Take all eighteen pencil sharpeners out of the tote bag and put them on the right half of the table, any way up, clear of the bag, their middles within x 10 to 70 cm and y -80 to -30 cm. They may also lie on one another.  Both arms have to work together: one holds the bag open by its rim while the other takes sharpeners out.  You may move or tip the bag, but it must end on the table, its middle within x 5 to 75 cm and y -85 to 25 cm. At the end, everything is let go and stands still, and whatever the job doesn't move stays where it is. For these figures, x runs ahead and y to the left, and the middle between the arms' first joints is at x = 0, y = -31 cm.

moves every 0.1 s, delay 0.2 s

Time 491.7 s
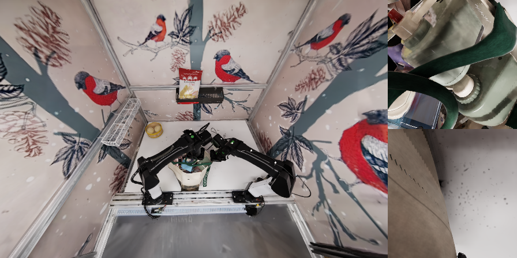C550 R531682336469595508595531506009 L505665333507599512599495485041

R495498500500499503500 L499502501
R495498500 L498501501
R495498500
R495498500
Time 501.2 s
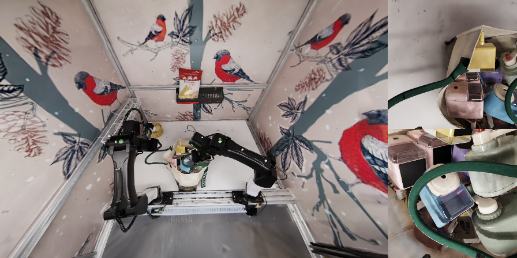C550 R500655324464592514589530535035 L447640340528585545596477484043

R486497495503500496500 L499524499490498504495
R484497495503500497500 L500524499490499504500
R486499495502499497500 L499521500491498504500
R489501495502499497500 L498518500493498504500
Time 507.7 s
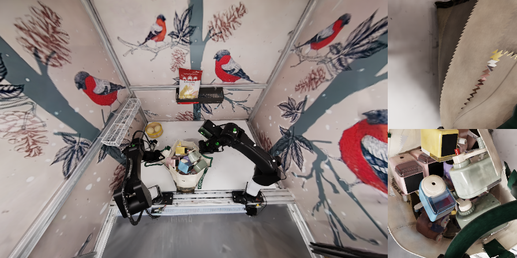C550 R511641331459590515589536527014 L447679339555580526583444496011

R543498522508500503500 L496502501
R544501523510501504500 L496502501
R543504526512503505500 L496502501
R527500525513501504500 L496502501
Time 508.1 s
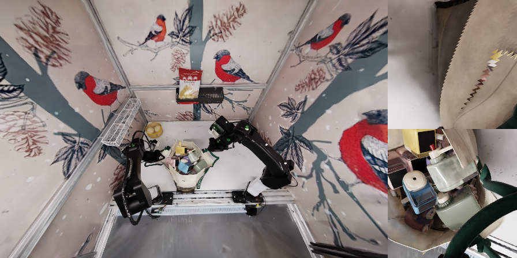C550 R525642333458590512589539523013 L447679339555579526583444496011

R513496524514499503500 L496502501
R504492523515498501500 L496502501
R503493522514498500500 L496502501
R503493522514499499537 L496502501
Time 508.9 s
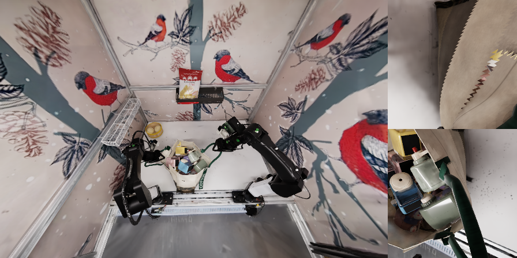C550 R533644335454588513588543522049 L447679339555579526583444496011

R501495511506501500500 L496502501
R507484506505500501500 L496502501
R514472503504500502500 L496502501
R517468501503500503500 L496502501
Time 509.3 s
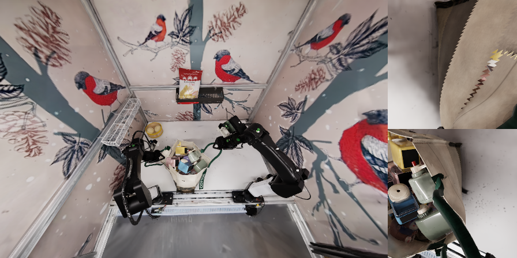C550 R534643339455586521588540526049 L447679339555579526583444496011

R515474497 L496502501
R501490491498493498507 L496502501
R488498488499486497507 L496502501
R477499486502480497514 L496502501
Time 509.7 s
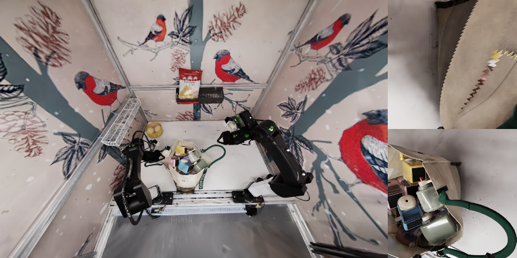C550 R540631342452582531587541528051 L447679339555579526583444496011

R471496484504476498511 L496502501
R468492485506475499516 L496502501
R469492486507476499511 L496502501
R476495488504481499506 L496502501
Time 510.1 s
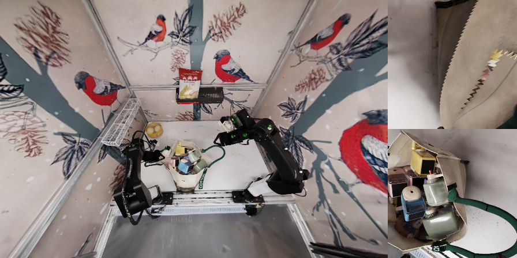C550 R534630340449582527582536545068 L447679339555579526583444496011

R479496489503484499511 L496502501
R482497491503486499511 L496502501
R483498490502487499506 L496502501
R485500491501488499500 L496502501
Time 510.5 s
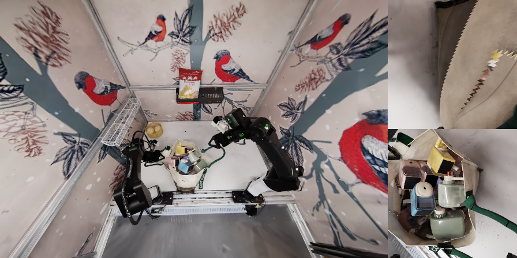C550 R527627338445580525572531562084 L447679339555579526583444496011

R486500492500490500500 L496502501
R488501492499492500500 L496502501
R488500492499492500505 L497502501
R487499492499492500505 L496502501
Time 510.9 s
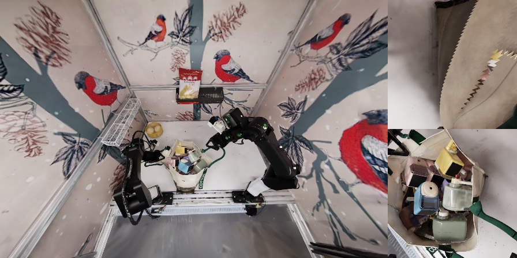C550 R524626337443579524566526570086 L447679339555579526583444496011

R486499492499492500500 L496502501
R489501492498493500500 L497502501
R492503493497495500500 L496502501
R494503493496497500500 L496502501
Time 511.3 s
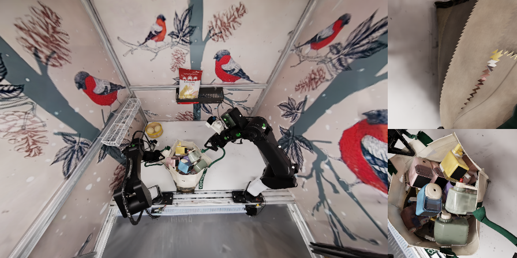C550 R521624336441578523562524575091 L447679339555579526583444496011

R495503493496497500500 L496502501
R495503493496497500500 L496502501
R495503494496497500500 L496502501
R495503494496498500500 L496502501
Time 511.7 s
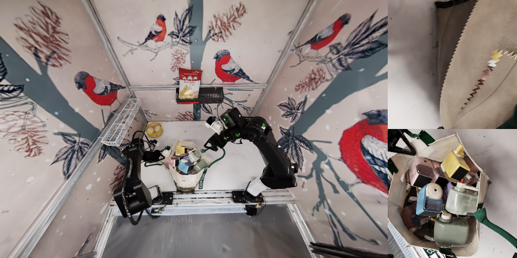C550 R521624336441578523560523576091 L447679339555579526583444496011

R497503496497499500500 L496502501
R499502497 L496502501
L496502501
L497502501
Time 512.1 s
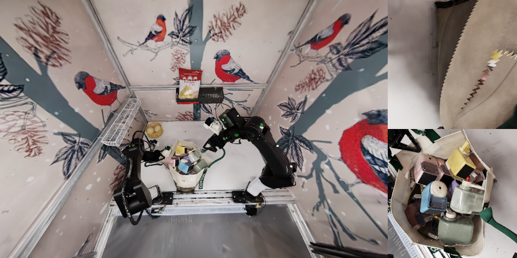C550 R520625335441578519558525577091 L447679339555579526583444496011

L496502501
L496502501
R493508503503497496500 L496502501
R486516505508493493500 L496502501
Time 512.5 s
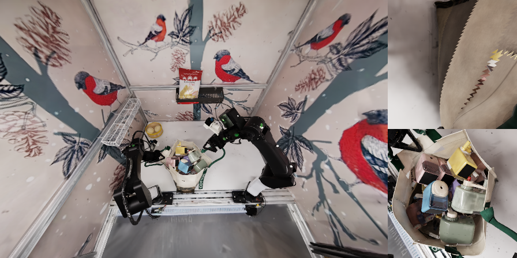C550 R520625334440578519558526577091 L447679339555579526583444496011

R477525509513488490500 L496502501
R471531516517485488500 L496502501
R467531522520484487500 L496502501
R466529524522483487500 L496502501
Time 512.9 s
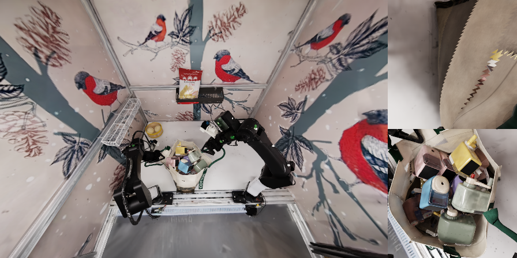C550 R516630333444581517553519583091 L447679339555579526583444496011

R466528523523483487500 L496502501
R467528522523482487500 L496502501
R468528522522482487500 L497502501
R470527522521483487500 L497502501
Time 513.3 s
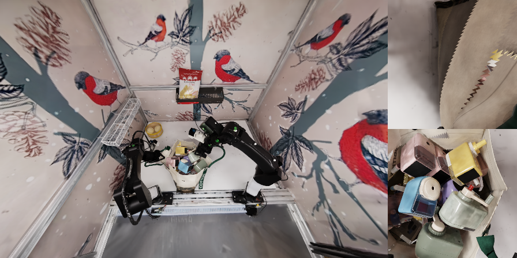C550 R506641336452586520538499592091 L447679339555579526583444496011

R478520519517487490500 L496502501
R481516517515489491500 L496502501
R484512516513491493500 L497502501
R484512514512491493500 L496502501
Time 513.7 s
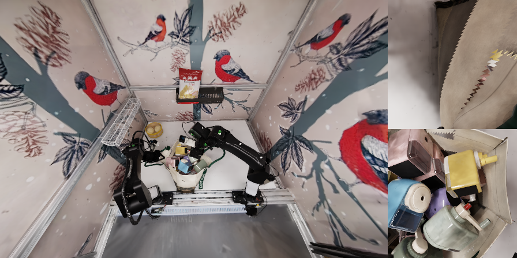C550 R497649339459588525521482596091 L447679339555579526583444496011

R485509513511492494500 L496502501
R486505512510493496500 L497502501
R490499511508496498500 L497502501
R491499510508497499500 L496502501
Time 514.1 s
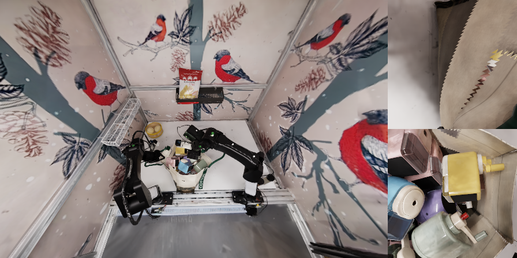C550 R494655341463589528510474596091 L447679339555579526583444496011

R491500510507497498500 L496502501
R490503509507496498500 L496502501
R489505509507496497500 L496502501
R491504508506496497500 L496502501
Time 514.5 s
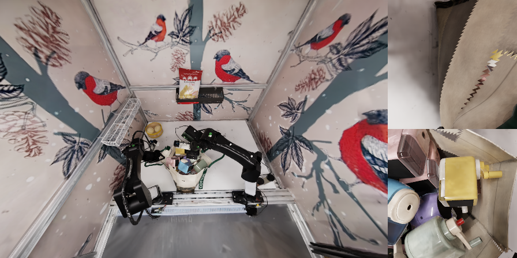C550 R492655342464588530506470595091 L447679339555579526583444496011

R493502508505498498500 L496502501
R495499507505499499500 L496502501
R497497507504499500500 L497502501
R497497506504499500500 L496502501
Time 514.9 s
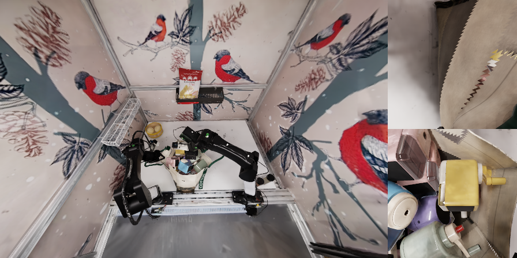C550 R490657343465589531502468595091 L447679339555579526583444496011

R497497506504500500500 L496502501
R497497506503500500500 L496502501
R497499504 L496502501
R498500502 L496502501
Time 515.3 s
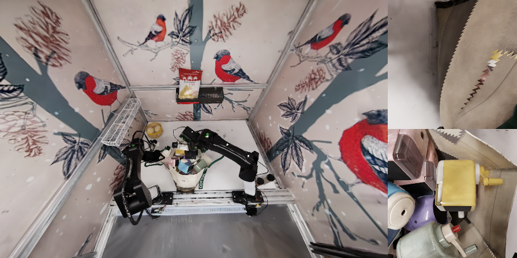C550 R490657344465588532501466594091 L447679339555579526583444496011

L496502501
L496502501
L496502501
R495514503502502497500 L496502501
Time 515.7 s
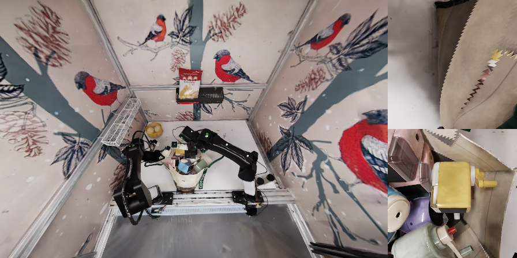C550 R489656345465588534501465594091 L447679339555579526583444496011

R490528507505505495500 L497502501
R487540511505505493500 L496502501
R487548514504506493500 L496502501
R488545518504506495500 L496502501
R493529514504506498500 L496502501
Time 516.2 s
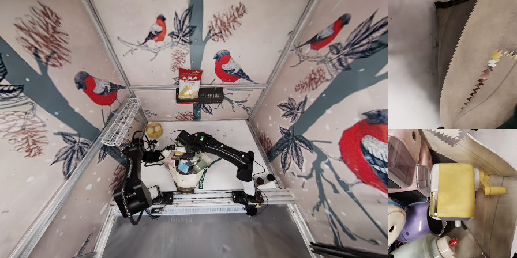C550 R486664346470588537501461592091 L447679339555579526583444496011

R494522514503504500500 L496502501
R494519514502503501500 L497502501
R495522514 L496502501
R497525512 L496502501
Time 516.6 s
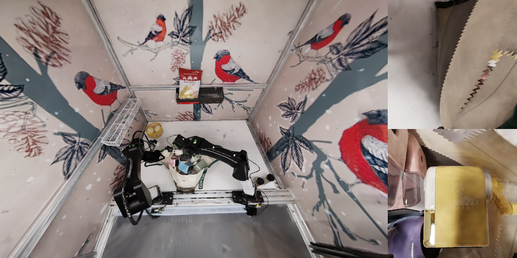C550 R483674350474587541502458591091 L447679339555579526583444496011

R499523511 L496502501
R500519510 L497502501
R501518508 L496502501
R502517506 L496502501
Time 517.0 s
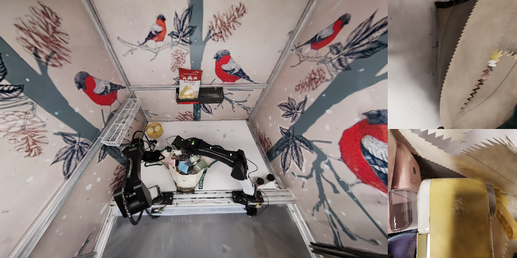C550 R480679352474587543503457590091 L447679339555579526583444496011

R503518505498501498500 L496502501
R503519504498501497500 L497502501
R504520504497500497500 L496502501
R505517503497500497500 L496502501
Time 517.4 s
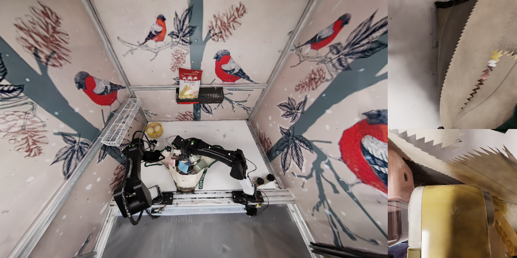C550 R479680354473586544504456590091 L447679339555579526583444496011

R506515501497500497500 L496502501
R505514499497500497500 L496502501
R505513499497500497500 L496502501
R505513499497500497460 L496502501
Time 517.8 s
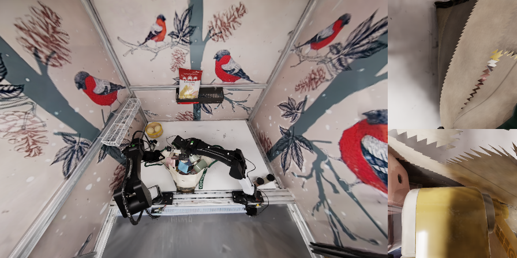C550 R478682355473586544504456589091 L447679339555579526583444496011

R506513499497500497460 L496502501
R505511499498500498460 L496502501
R505509501498501498460 L497502501
R505509501498501498460 L497502501
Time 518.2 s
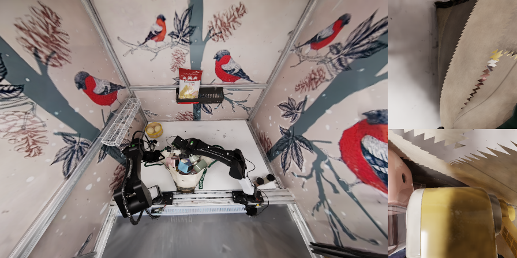C550 R478683355473586543504457590061 L447679339555579526583444496011

R505509500498501498460 L497502501
R505509501 L497502501
R505509501 L497502501
R505509501 L497502501
R506509501 L497502501
R506509501 L497502501
R506508501 L497502501
R506508501499501497490 L497502501
R506508501499501497490 L497502501
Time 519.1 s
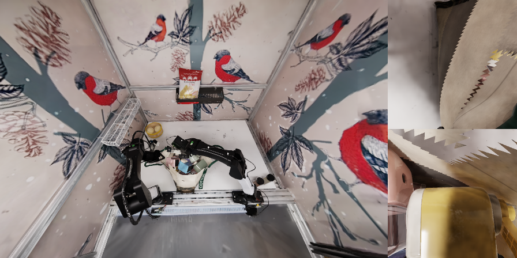C550 R478683355473586543504457590061 L447679339555579526583444496011

R507494498499501497490 L497502501
R509480494498501498490 L497502501
R511459490 L497502501
R513439486 L497502501
R517422492502504506490 L497502501
R522416498504506512490 L497502501
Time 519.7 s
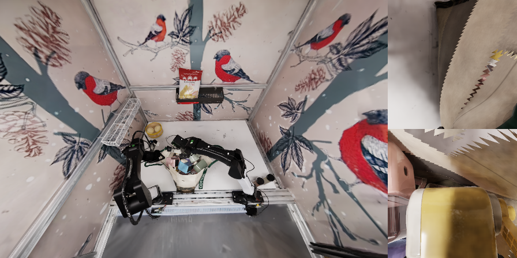C550 R480679354476588541502458591061 L447679339555579526583444496011

R533421505504509515490 L497502501
R528434506504508513490 L497502501
R532423513506510518490 L497502501
R534429517506512517490 L497502501
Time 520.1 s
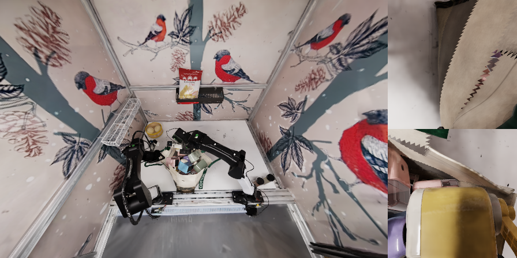C550 R483663354472586543507458590061 L447679339555579526583444496011

R539437519504513515490 L497502501
R541443519503513514490 L497502501
R542454518502513512490 L497502501
R543463516501513510490 L497502501
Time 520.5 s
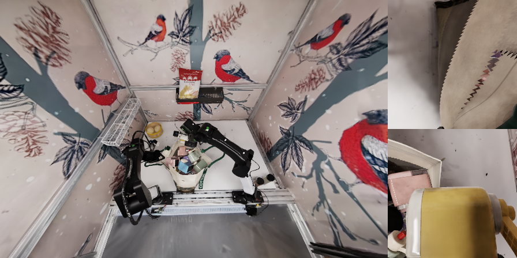C550 R493651361470582548521457588061 L447679339555579526583444496011

R543468515500513509490 L497502501
R543477515499513509490 L497502501
R542484515499513509490 L497502501
R541487515500513509490 L497502501
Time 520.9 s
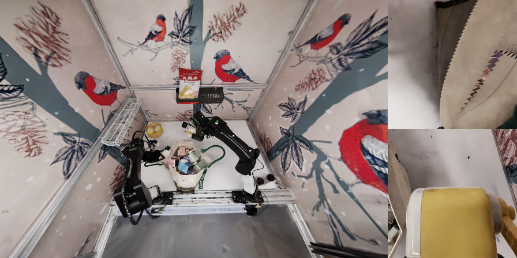C550 R505647370474582551535459584061 L447679339555579526583444496011

R535485518503513511490 L497502501
R532483520505513513490 L497502501
R530484521506512513490 L497502501
R530485522507512513490 L497502501
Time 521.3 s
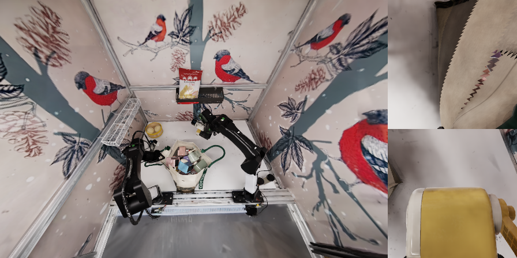C550 R520653376482586547547465581061 L447679339555579526583444496011

R529485523508512513490 L497502501
R527486522508512512490 L497502501
R527485523508512512490 L497502501
R527485524509512512490 L497502501
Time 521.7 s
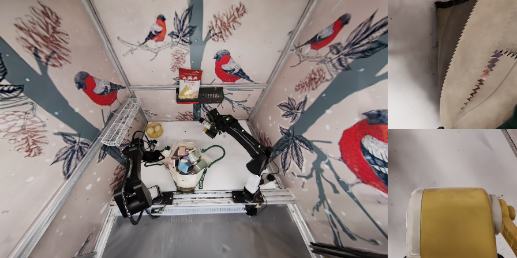C550 R532659382486587547558469575061 L447679339555579526583444496011

R527486523509512512490 L497502501
R528486523509512511490 L497502501
R527485524509512511490 L497502501
R526485525509511511490 L497502501
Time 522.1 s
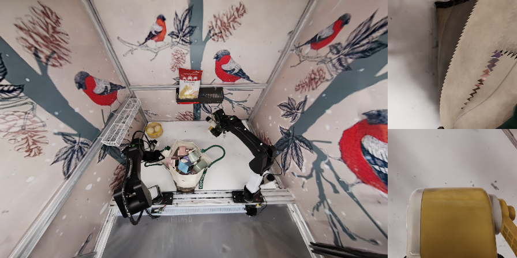C550 R543665389489587548569472567061 L447679339555579526583444496011

R527487525509511510490 L497502501
R527489526509511510490 L497502501
R526492526508511509490 L497502501
R526494527508510509490 L497502501
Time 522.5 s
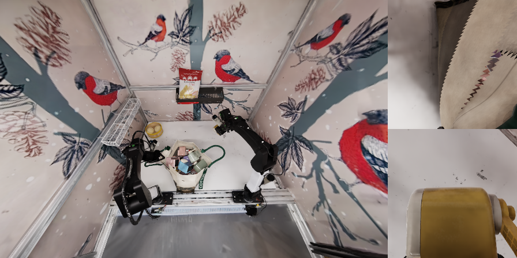C550 R554670396492587549578475557061 L447679339555579526583444496011

R527498529507510508490 L497502501
R526503529506510508490 L497502501
R527505529506510507490 L497502501
R527504529506510507490 L497502501
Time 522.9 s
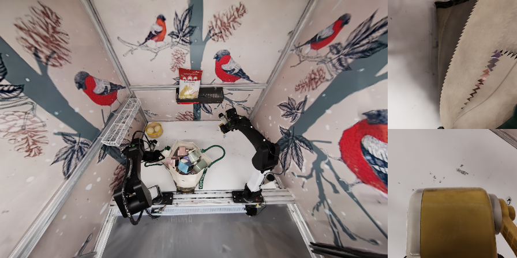C550 R565673402494586551586478547061 L447679339555579526583444496011

R526502529506509507490 L497502501
R527501530507509507490 L497502501
R527500531508509507490 L497502501
R527496533509509507490 L497502501
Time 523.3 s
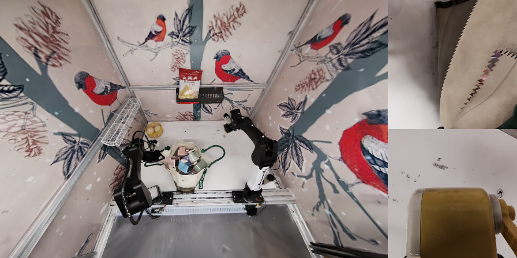C550 R576681409496587550591482538061 L447679339555579526583444496011

R527495534509508507490 L497502501
R528493536509508507490 L497502501
R528491536510508507490 L497502501
R528491536510508506490 L497502501
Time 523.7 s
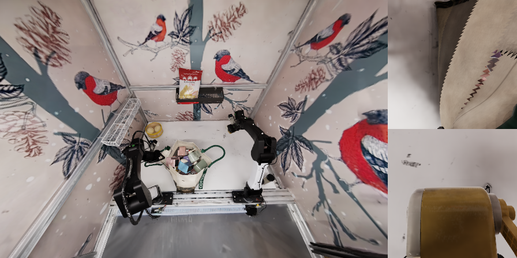C550 R587689415498588548595487529061 L447679339555579526583444496011

R528491536510508506490 L497502501
R528492536509507506490 L497502501
R529493536509507506490 L497502501
R530493535509507505490 L497502501
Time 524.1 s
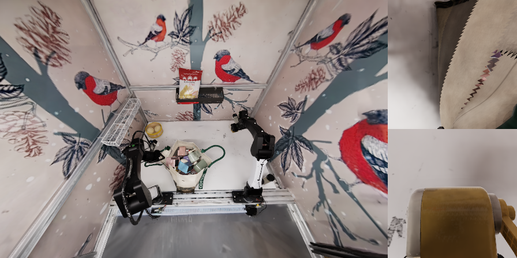C550 R597695422499587549598491520061 L447679339555579526583444496011

R530493534509507505490 L497502501
R529495533509507505490 L497502501
R529496533508507505490 L497502501
R528498531508506505490 L497502501
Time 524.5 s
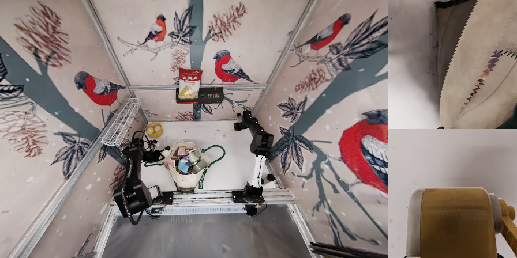C550 R608702430500587550599494511061 L447679339555579526583444496011

R522502527507505505490 L497502501
R515506519506503504490 L497502501
R508505516506502503490 L497502501
R505501516507501503490 L497502501
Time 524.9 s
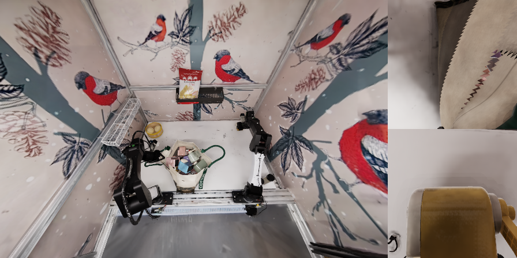C550 R618709437500586551600497504061 L447679339555579526583444496011

R504498517507501502490 L497502501
R504497514506501502490 L497502501
R503501510504501502490 L497502501
R502503507503501501490 L497502501
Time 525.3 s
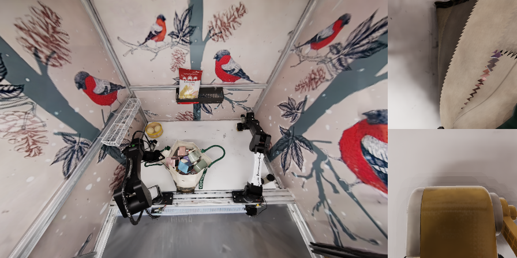C550 R620713439499585553600499503061 L447679339555579526583444496011

R501506505 L497502501
R500509504 L497502501
R500511502 L497502501
R500514500 L497502501
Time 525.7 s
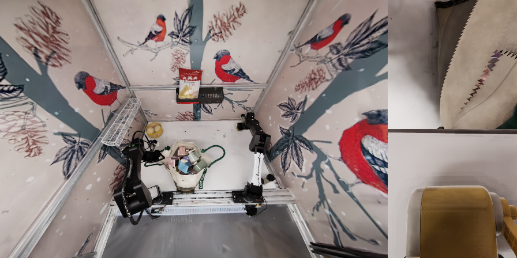C550 R620713441499583556600499503061 L447679339555579526583444496011

R500514499 L497502501
R500514497498501501490 L497502501
R500514496497501501490 L497502501
R500514496497501501490 L497502501
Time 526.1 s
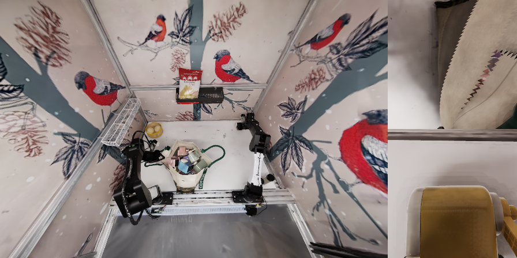C550 R620713443499581558600499503061 L447679339555579526583444496011

R499514495496501501490 L497502501
R499514495496501501490 L497502501
R499514495496501501490 L497502501
R499513495496501501490 L497502501
R499513495496501501490 L497502501
R500505498498500500520 L497502501
